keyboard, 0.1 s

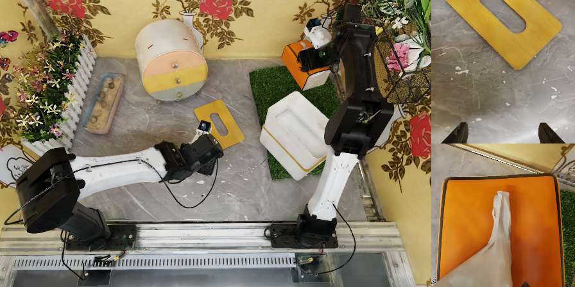R 325 642 642, -19 85 49, 94 1 35, 78. L -30 750 340, 20 83 52, 95 -2 -32, 64. Camera 846, 2 89 46, 100 -2 0

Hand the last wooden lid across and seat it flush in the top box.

R> r16 s8 x19 L> d2 f1 w8 q2
